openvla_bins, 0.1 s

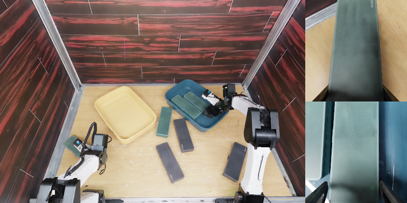R 336 52 1071, -36 23 90, 75 -50 43, 78. L -315 276 888, -53 22 82, 55 -64 53, 68. Camera 896, 0 -63 -78

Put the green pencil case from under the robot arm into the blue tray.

128 122 119 128 128 128 208 128 120 119 128 128 128 151
